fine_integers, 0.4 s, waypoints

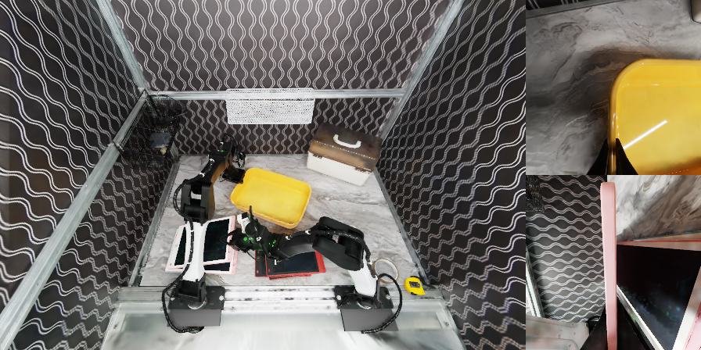R 193 219 95, 22 92 -34, 0 -34 -94, 5. L 505 175 65, 19 -31 -93, -43 -88 20, 9. Camera -133 59 897, 63 0 -77, 0 -100 -1
19300,21944,9519,-19120,1518,-2099,506,50528,17471,6453,27888,-6015,3698,854

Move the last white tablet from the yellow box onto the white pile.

18703,22946,7519,-19073,1773,-2059,0,50579,17668,6448,27923,-5936,3797,0
